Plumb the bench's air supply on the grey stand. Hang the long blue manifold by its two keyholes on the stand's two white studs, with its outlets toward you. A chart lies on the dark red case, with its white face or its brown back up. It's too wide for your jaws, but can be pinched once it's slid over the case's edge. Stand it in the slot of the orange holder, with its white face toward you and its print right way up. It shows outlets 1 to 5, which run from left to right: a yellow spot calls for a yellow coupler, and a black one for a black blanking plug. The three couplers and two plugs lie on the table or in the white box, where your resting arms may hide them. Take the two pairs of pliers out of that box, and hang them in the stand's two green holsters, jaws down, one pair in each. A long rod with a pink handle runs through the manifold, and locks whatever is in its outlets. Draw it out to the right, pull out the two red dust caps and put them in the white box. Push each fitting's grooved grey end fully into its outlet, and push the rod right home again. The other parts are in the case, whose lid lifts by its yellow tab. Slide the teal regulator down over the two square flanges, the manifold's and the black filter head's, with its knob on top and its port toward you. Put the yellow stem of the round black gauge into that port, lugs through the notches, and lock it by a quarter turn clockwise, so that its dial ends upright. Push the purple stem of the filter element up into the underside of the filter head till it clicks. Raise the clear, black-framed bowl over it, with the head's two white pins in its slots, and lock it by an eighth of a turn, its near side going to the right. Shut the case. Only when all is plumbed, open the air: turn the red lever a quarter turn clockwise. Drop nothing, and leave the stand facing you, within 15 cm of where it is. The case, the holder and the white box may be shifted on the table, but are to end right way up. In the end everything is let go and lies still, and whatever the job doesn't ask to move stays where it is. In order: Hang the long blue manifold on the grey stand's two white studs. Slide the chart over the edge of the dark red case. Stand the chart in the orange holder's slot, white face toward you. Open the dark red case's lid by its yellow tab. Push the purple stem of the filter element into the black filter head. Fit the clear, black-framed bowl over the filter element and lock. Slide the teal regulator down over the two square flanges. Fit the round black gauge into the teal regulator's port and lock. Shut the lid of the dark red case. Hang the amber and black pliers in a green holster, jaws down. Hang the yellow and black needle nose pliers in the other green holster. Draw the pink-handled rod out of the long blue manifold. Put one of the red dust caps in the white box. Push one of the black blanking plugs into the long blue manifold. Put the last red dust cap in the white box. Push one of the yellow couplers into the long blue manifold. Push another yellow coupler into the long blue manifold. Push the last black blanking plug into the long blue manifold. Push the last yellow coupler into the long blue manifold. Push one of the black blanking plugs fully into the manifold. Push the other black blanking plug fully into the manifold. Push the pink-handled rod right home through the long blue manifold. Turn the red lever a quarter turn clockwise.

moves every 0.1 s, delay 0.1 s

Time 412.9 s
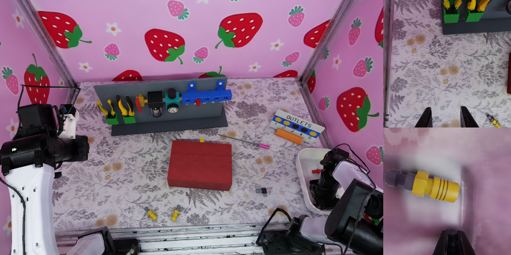C557 R618715309523595481503480402013 L420654334497587549600501504030

R500500499500500500488
R500499499500500500488
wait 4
R498495501 L508500500500500497500
R497491502 L515499501500499493500
R495479505 L533497502500499485500
R493468508 L548495503499498477500
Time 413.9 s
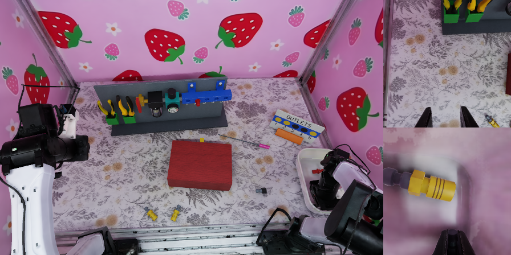C557 R617714307522595480503478402013 L422654334500587549600497506030

R490455514503499500490 L562492503499497470500
R486449514504499502490 L568490502498495465500
R477444512508499507490 L571489502497495462500
R469442512511498511490 L572487503498494461500
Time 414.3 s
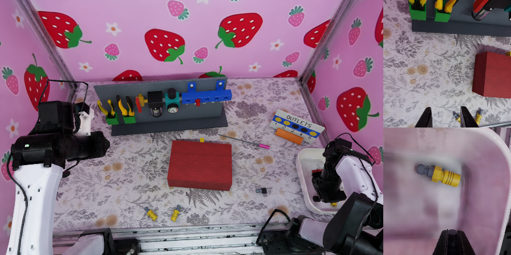C557 R615699313524596487506485401013 L441652336523585548595470507030

R462440513515496516490 L573487505498494460507
R458440515517495518490 L574487505498494460507
R453442517519493521490 L573485506498493459512
R449444520522491523490 L572482508498493459508
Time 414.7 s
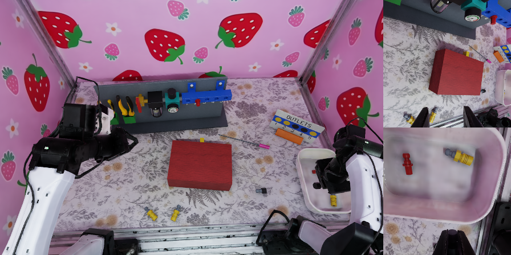C557 R606680319513599506512505401013 L462651336549573548579439513040

R444448524525490525490 L570479509499493460509
R441451527528489526490 L568476511500493461505
R437453531531488528490 L566474511501494463500
R436452535534488529490 L564472512501494465500
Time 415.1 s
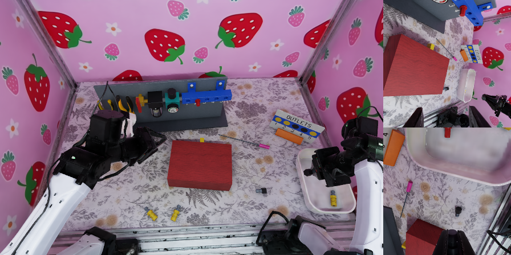C557 R591667324490595530518531407013 L483651337568555547554418519048

R436451540537488529490 L564470513502493470500
R437450545539488529490 L565472515502493475500
R440454545538488529490 L563476516502494482500
R444456544536489528490 L559479517502494487500
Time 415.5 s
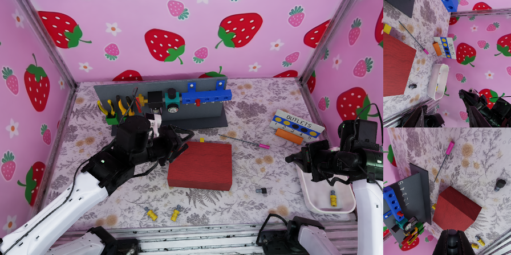C557 R574657332464576554517563424013 L505647339578540548534408521048

R448456543534490526490 L548480520504494491500
R451454541534491524490 L540478521505494492500
R453454539533492522490 L526481518505495493500
R455454537532493521490 L518485514505496494500
